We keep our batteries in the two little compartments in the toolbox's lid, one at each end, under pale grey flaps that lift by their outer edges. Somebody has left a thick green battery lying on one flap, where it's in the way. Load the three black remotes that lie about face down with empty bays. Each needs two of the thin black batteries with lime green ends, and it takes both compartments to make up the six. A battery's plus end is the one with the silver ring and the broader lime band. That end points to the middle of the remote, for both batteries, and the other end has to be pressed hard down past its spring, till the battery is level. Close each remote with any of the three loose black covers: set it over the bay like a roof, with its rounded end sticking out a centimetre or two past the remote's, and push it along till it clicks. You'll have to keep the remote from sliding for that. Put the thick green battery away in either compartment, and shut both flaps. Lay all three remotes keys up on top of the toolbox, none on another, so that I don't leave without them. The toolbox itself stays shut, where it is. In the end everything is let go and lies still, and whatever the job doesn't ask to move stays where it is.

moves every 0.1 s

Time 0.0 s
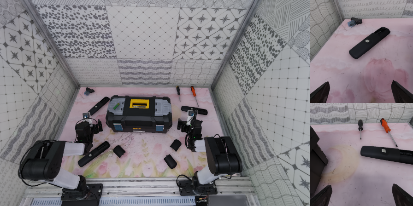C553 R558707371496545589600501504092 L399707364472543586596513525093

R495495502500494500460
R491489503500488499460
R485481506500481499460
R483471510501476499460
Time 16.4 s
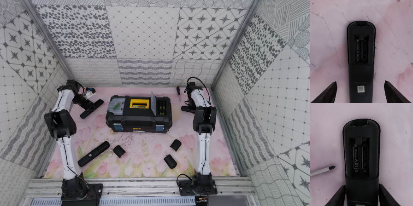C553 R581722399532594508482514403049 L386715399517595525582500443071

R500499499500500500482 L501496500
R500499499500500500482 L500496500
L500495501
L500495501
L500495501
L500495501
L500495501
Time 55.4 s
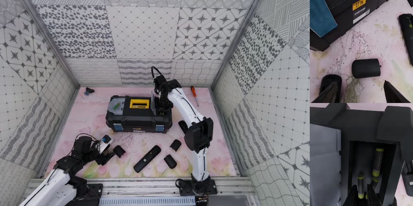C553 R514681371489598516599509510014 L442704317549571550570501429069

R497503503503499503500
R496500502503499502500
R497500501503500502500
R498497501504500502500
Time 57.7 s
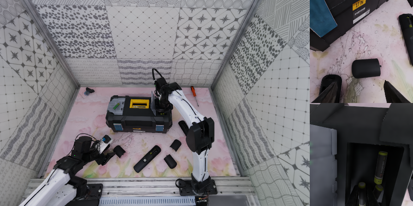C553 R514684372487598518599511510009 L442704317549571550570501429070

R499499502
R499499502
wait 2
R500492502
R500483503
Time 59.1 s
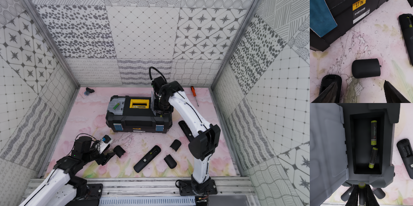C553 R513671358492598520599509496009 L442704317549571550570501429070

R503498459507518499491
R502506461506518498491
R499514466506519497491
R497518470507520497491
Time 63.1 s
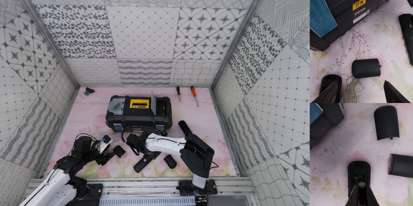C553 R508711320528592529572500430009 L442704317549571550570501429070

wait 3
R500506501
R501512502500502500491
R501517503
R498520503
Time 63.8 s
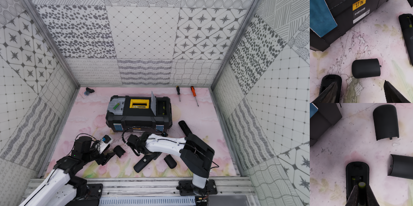C553 R508712320528592528572500430009 L442704317549571550570501429070

R494520501
R491519498500500500491
R492515498
R494511498
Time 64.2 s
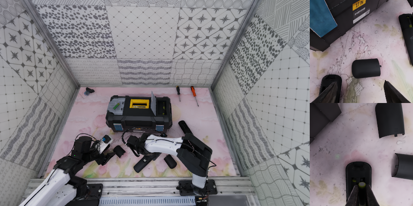C553 R507715320528592529571500430009 L442704317549571550570501429070

R496509498
R497509498
R497509499
R497509499
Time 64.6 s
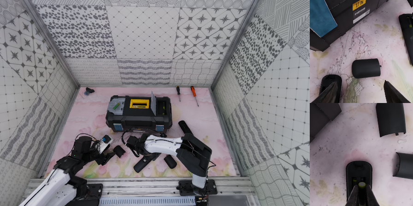C553 R507716320528592529571500430009 L442704317549571550570501429070

R498508499500500499514
R498505499500500499512
R499502499500500500510
hold
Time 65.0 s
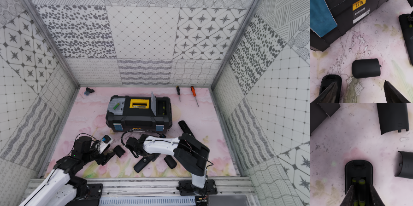C553 R507718319528592529571500430020 L442704317549571550570501429070

hold
hold
R501490500
R501481500
R501481500
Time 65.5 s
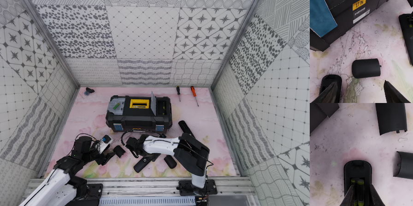C553 R507717319530591528571498430020 L442704317549571550570501429070

R499483501
R500486503498501505500
R502489505495501508500
R502490505494501510500
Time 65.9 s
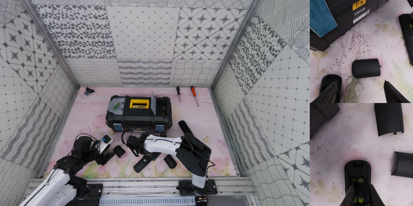C553 R508715320528592526570499429020 L442704317549571550570501429070

R503493505491500512500
R502496503488499514500
R499497501490498512500
R496496500494498509500
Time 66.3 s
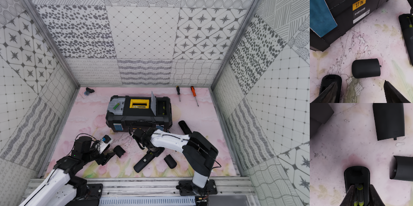C553 R510715322520596517569498427020 L442704317549571550570501429070

R494495498497497506500
R494495498498497505500
R495495499499498504500
R496495499499498504500
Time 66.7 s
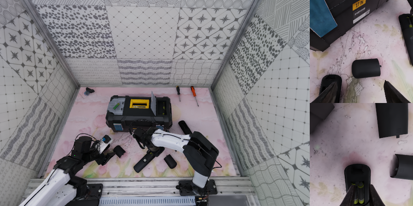C553 R509715321518597516570499429020 L442704317549571550570501429070

R497495500500499503500
R498496500
hold
hold
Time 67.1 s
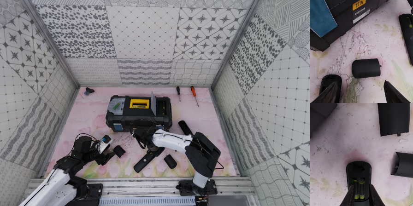C553 R508714321515598516571500429020 L442704317549571550570501429070

hold
R500500501500500500486
R500500501500500500486
R500500500500500500493
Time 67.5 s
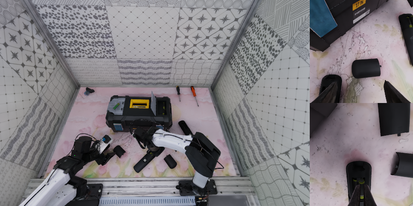C553 R508714321515598515571500429003 L442704317549571550570501429070

hold
hold
hold
R499507500
R497513499500499500500
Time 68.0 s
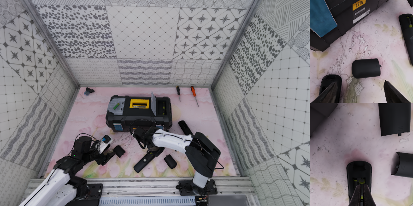C553 R508714321515598516571501429002 L442704317549571550570501429070

R498516499
R499517499
R504522492495499497500
R509528485491500495500
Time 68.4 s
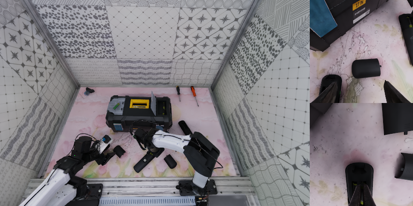C553 R508717321514598516571501429002 L442704317549571550570501429070

R512530480489500493500
R515534476486500492500
R515533478487500492500
R515528479488500492500
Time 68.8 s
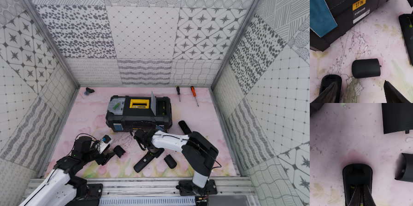C553 R508719320515598515571500430002 L442704317549571550570501429070

R510518486492500494500
R505508492496499496500
R502495497499499498500
R499482502502499499500
R498473501
R498465501
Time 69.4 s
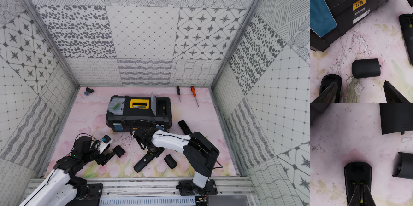C553 R508715321514598515571500430002 L442704317549571550570501429070

R499472500
R502484498
R504494497
R502497498
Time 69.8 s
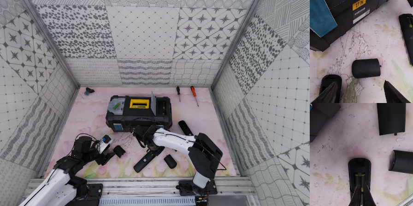C553 R508710321514598515571501430002 L442704317549571550570501429070

R500497499
R500497500
R499497501
R499498502
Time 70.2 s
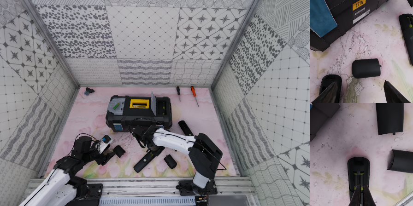C553 R508709320515598515572500430002 L442704317549571550570501429070

hold
hold
hold
hold
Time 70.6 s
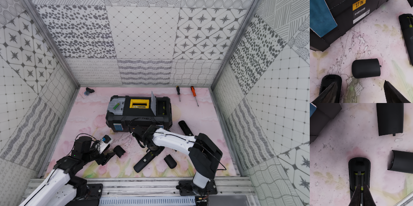C553 R508709321515598516572500430002 L442704317549571550570501429070

hold
R501493497503495500540
R503485495506490499540
R506485489509485499540 L514501494501500499500
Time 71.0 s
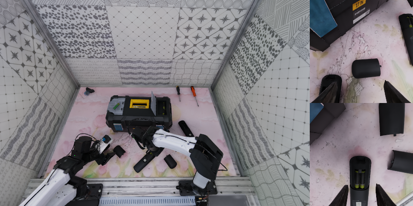C553 R507707320514597520575503434046 L442704317549571550571501429070

R511488485511482499528 L527502487502501498500
R513496486509485498518 L529503486503500497500
R510503488509486498505 L526506488502495497500
R508507489509486499500 L526506492503492496500
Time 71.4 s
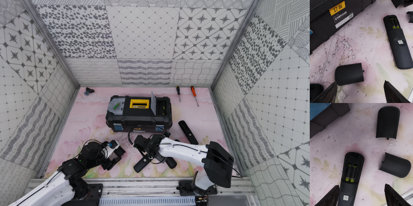C553 R511705314512595530585505448069 L453705311555569547565501424070

R509510486510485499500 L532505490504492496500
R505506492508489501500 L521503498503491496500
R504504495508489502500 L521501500503489496500
R504505496508488502500 L524498500504488494500
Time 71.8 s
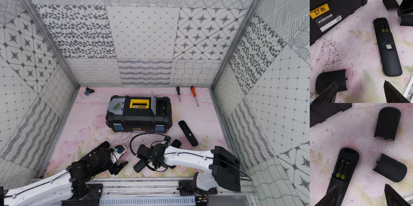C553 R514707310509592538592507461069 L463707306556568548565501424070

R507507492508485501500 L534497490505492494500
R504505495506489501500 L524496497505492494500
R504504498505488501500 L524493500505490493500
R505503500505487501500 L530489499506490491500
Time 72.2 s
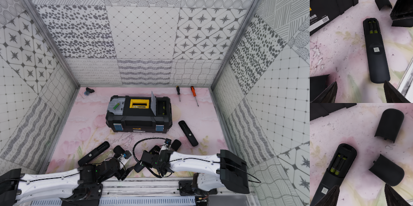C553 R516709307504590543596509473069 L471710301555567550565502424070

R508504498505484500500 L539490492506493491500
R509502502504480500500 L535498495506494490500
R510500506503476499500 L527507501506492489500
R512499507503474499500 L517503505505493490500
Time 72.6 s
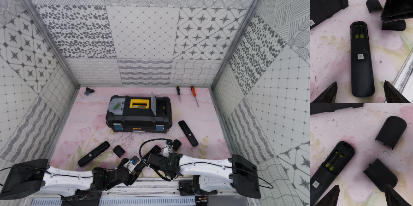C553 R520708307497588547599508492069 L481714297556565552566504425070

R512498506503472498500 L509499505504494491500
R510499501502470498500 L504491506503495492500
R509499498502469498500 L501493504502496495500
R509500495502468498500 L498498503502497498500
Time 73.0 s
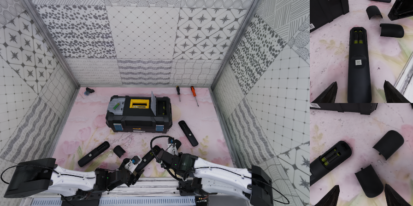C553 R526706309486587548598506518069 L484713298558560555568501427070

R509502494502468497500 L497500502502497499500
R507508493502468497500 L497500501
R505513493502470496500 L497501501
R501514493501475497500 L498501501
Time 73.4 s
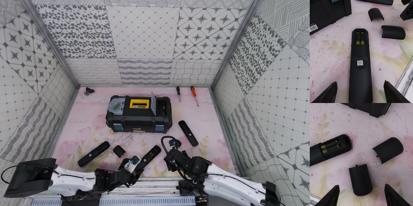C553 R530707308477585547591502542069 L483713298558558557570501428070

R496512495500480499500 L499502500
R493511496500485501500
R492511498501488503500
R491511499501489504500
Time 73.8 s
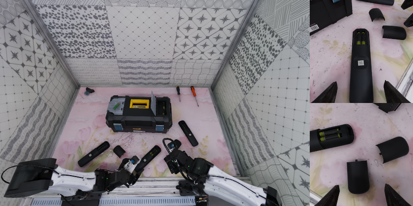C553 R532710306475587543584497554069 L483713299558558557570501429070

R491510501501491505500
R490506502501493506500
R489502502501494506500
R488500502502496506500
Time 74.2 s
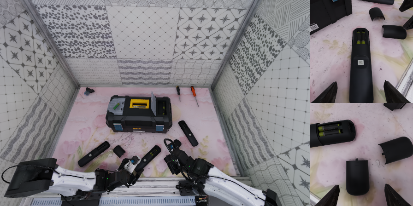C553 R532712306473587542581497558069 L483713298557558557570502428070

R489500502501497506500
R490500502501498506500
R491501501501498506500
R492500501501498505500
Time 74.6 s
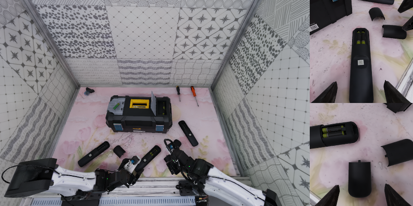C553 R530713306470586542580499560069 L483713298557558557570502428070

R494499501501499504500
R496498502
hold
hold
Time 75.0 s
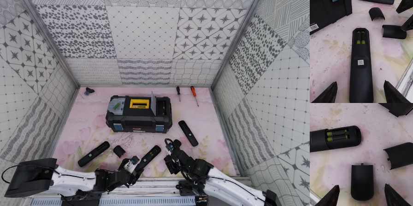C553 R529712307467585542580501561069 L483713298557558557570502428070

hold
R502501499
hold
hold
R501501499
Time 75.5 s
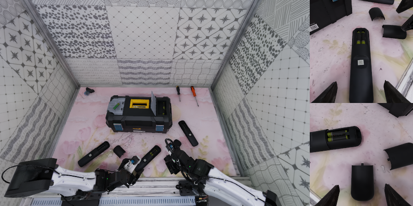C553 R529712307467584542580501561069 L483713298557558557570502428070

R501501499
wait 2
R502510499 L499508499
R501516500 L499514499
R501519500499501499500 L499517499
R498511503 L503509500
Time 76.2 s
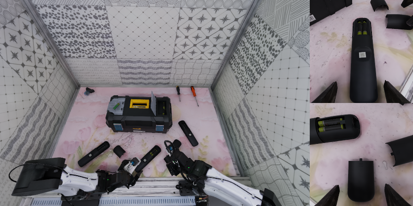C553 R530718305470587540580500561069 L481719298555561557570504428070

R495506505502501502500 L506502501500499495500
R494504505503501503500 L507500501500499495500
R495506504502501503500 L504503501500499496500
R496506504502501502500 L503504502500499497500
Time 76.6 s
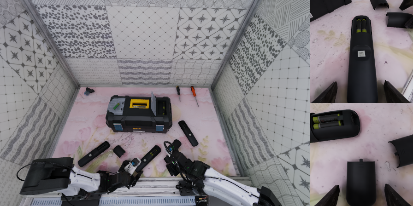C553 R530721306470586540580500561069 L481721298556560557570503428070

R496504505502501502500 L503502502500499497500
R496503505502501502500 L504501502500499497500
R496504505502501502500 L503502502500499497500
R496502504502501502500 L502502502
